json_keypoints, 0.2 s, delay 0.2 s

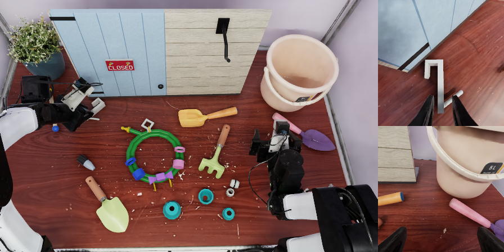R 350 -312 83, 94 -12 -33, -9 -99 11, 88. L 442 264 45, 47 -44 -76, -68 -73 0, 25. Camera -7 -7 861, 44 -6 -90, -2 -100 5
{"right": {"points": [237.6, -297.3, 122.4, 354.9, -258.3, 77.4, 345.2, -365.1, 88.9]}, "left": {"points": [385.6, 317.4, 136.4, 426.7, 248.0, 44.7, 457.3, 280.8, 44.6]}}

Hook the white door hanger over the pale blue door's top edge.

{"left": {"points": [395.9, 309.2, 122.8, 440.3, 241.3, 31.6, 470.2, 274.6, 32.3]}}
